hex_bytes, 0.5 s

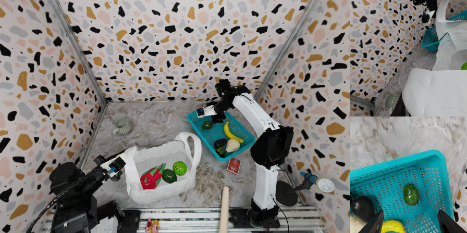R 196 616 506, -32 93 20, -21 -27 94, 74. L -178 493 236, 53 17 83, 62 59 -52, 7. Camera 794, 1 77 64, 100 -1 0

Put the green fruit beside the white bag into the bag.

60A7B19858A077770048C800800800800800800FFF
